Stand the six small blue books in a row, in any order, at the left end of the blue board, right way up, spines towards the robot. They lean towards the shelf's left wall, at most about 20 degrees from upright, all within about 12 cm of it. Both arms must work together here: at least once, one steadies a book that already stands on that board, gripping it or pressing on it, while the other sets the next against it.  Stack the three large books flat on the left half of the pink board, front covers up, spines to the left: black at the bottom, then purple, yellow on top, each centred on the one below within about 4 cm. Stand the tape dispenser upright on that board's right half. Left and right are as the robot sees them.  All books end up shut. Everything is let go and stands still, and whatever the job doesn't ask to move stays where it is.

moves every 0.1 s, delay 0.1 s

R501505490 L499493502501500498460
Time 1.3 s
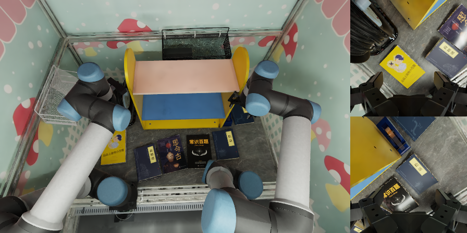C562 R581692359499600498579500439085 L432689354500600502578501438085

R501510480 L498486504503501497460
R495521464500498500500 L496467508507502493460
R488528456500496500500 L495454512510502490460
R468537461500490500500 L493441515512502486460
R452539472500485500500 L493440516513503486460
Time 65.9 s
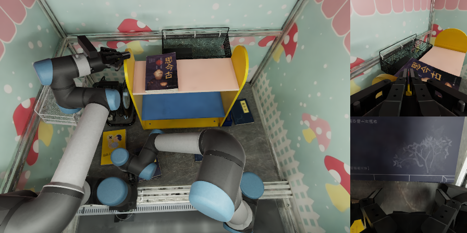C562 R444764303500600500527500404085 L455630390574530560562502422004

R501514497 L499506501
R502508499 L499506501
R501506499 L499506501
R502504499 L499506501
R501504500 L499506501
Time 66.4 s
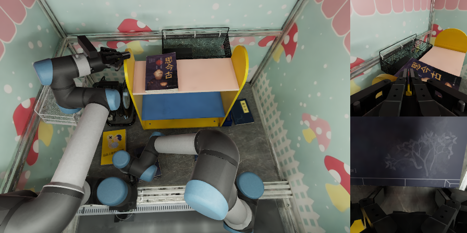C562 R444769302500600500527500404085 L455630390574530560562502422004

R501503500 L499506501
R501502500 L499506501
L499506501
L499506501
L499506501
L499506501
L499506501
L499506501
R501500500 L499506501
R501499500 L499506501
R504497501 L499506501
R507496502 L499506501
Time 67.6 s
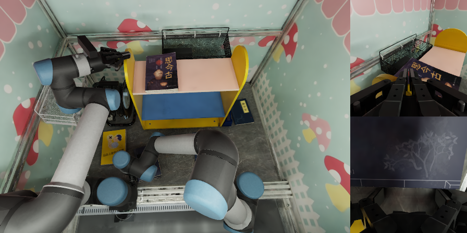C562 R445769302501600500527500404085 L455630390574530560562502422004

R516496500500496500500 L499506501
R523497497500491501500 L499506501
R534497492500482501500 L499506501
R540496490500476501500 L499506501
R545496492500472500500 L499506501
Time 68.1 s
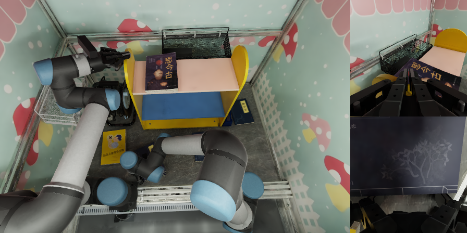C562 R457769300501600500544499410085 L455630390574530560562502422004

R545496495500472501500 L499506501
R545497500500472501500 L499506501
R545496503501472501500 L499506501
R545497509501472501500 L499506501
R544496512501472501500 L499506501
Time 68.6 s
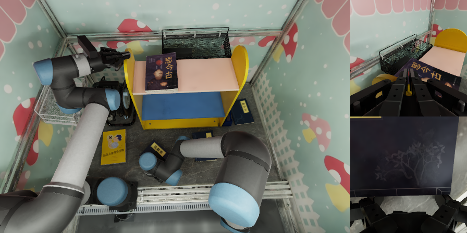C562 R478769300501600500578499438085 L455630390574530560562502422004

R543497517500472501500 L499506501
R541496519500472501500 L499506501
R540497524500473501500 L499506501
R538497527501473501500 L499506501
R535497531501472501500 L499506501
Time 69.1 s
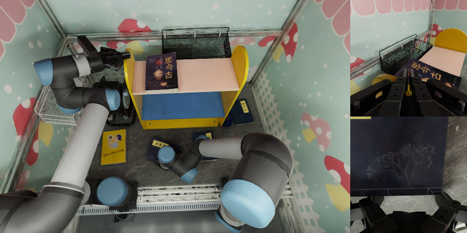C562 R497769310501600499597499476085 L455630390574530560562502422004

R533497533501472501500 L499506501
R526497532500475500500 L499506501
R521498529500479500500 L499506501
R511495513501488500500 L499506501
R505493499501495501500 L499506501
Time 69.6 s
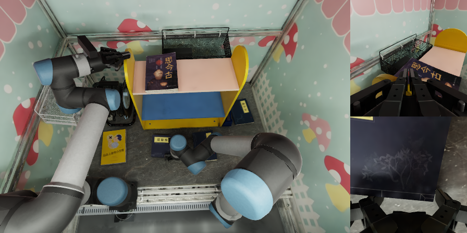C562 R509769322501600499599499512085 L455630390574530560562502422004

R484487490501502501500 L499506501
R468484492500503501500 L499506501
R452481496501504501500 L499506501
R448483498500504500500 L499506501
R458487500500504500500 L499506501
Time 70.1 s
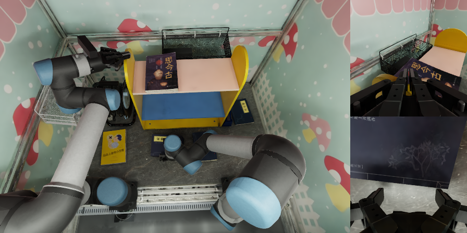C562 R495763319500600500600500508085 L455630390574530560562502422004

R470491500 L499506501
R487495500 L499506501
R493497500 L499506501
R498499500 L499506501
R498499500 L499506501
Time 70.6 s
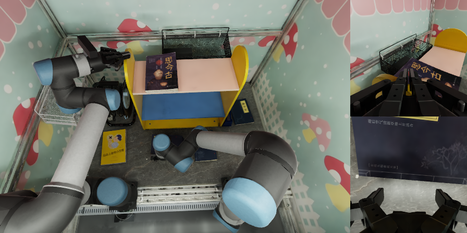C562 R488761318501600499600499505085 L455630390574530560562502422004

L499506501
L499506501
L499506501
L499506501
R499504500501501500500 L499506501
R498508500501502500500 L499506501
R497516501500504500500 L499506501
R497521501500505500500 L499506501
R499519505500504500500 L499506501
R501514509 L499506501
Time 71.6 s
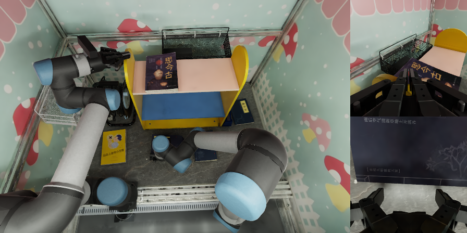C562 R486767319500600501600500500085 L455630390574530560562502422004

R503507519500499500500 L499506501
R503504526501497500500 L499506501
R503502532502496500500 L499506501
R503502533502496499500 L499506501
R503502530502497499500 L499506501
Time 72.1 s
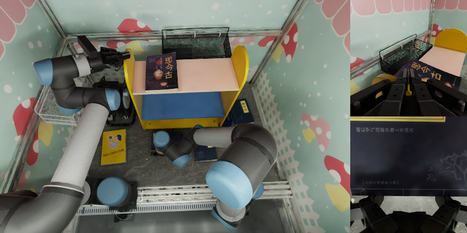C562 R487768330500600502600500504085 L455630390574530560562502422004

R503501526 L499506501
R503501518 L499506501
R502501512 L499506501
R501502506 L499506501
R501502504 L499506501
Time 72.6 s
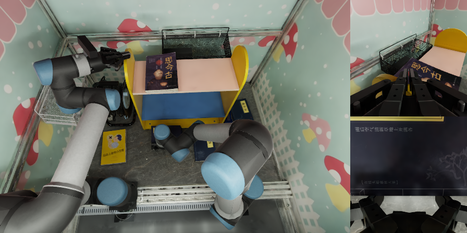C562 R487769337500600503600500506085 L455630390574530560562502422004

R501501504 L499506501
R501500504 L499506501
R501500504 L499506501
R501500504 L499506501
R501500504 L499506501
R501500504 L499506501
R501500504 L499506501
R501500504 L499506501
R501500503 L499506501
R501501503501499500500 L499506501
R501500503502499500500 L499506501
R501499503503499500500 L499506501
R500497503505499499500 L499506501
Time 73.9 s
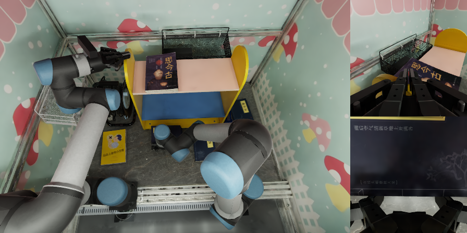C562 R487769337500600504600500507085 L455630390574530560562502422004

R501496503505498499500 L499506501
R501494502505498498500 L499506501
R501492502504498498500 L499506501
R501491503504498497500 L499506501
R501491503505498497500 L499506501
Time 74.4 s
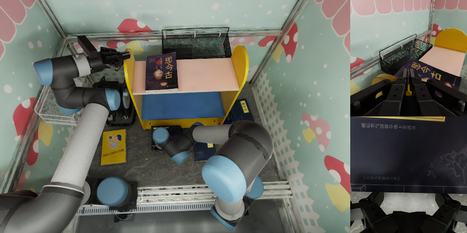C562 R488767337503599510599496510085 L455630390574530560562502422004

R501492504507499496500 L499506501
R500493505509500495500 L499506501
R500493506511502495500 L499506501
R500494506513502495500 L499506501
R500495507515503495500 L499506501
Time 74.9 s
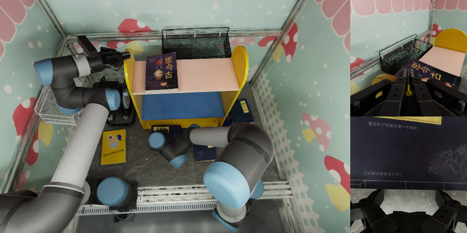C562 R488765337509597523599489508085 L455630390574530560562502422004

R500496507515502495500 L499506501
R500497507515503497500 L499506501
R500497507516502498500 L499506501
R500498507517503499500 L499506501
R500498507517502498500 L499506501
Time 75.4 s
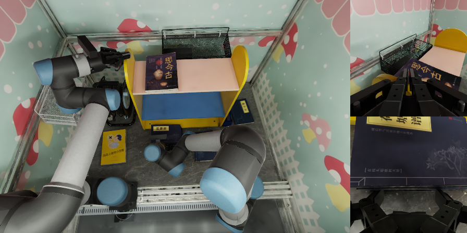C562 R488764339514590542599483502085 L455630390574530560562502422004

R500498506518502499500 L499506501
R501499506518502498500 L499506501
R501499504518503498500 L499506501
R501499503517503498500 L499506501
R501498501516505497500 L499506501
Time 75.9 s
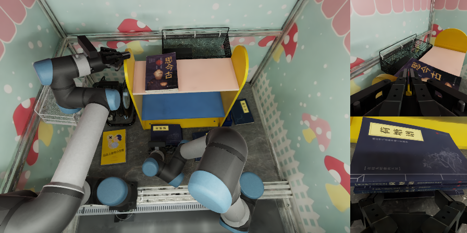C562 R488763341518573566598482493085 L455630390574530560562502422004

R502497501514506495500 L499506501
R503495500510506490500 L499506501
R504494500507504485500 L499506501
R505491501499500477500 L499506501
R507489502493497472500 L499506501
